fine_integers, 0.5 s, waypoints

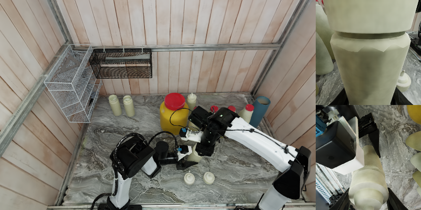R 229 -61 195, 6 9 -99, 94 -33 3, 54. L 237 -40 91, 13 -98 -13, -99 -12 -7, 57. Camera -139 101 911, 66 4 -75, 3 -100 -3
22924,-6117,19525,-25280,-17899,-1640,5399,23681,-4032,9091,13750,-12948,12743,5714

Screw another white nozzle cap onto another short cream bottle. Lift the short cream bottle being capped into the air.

22271,-6349,19701,-25958,-17042,-1288,1292,24065,-4167,9677,13690,-12923,13224,1620
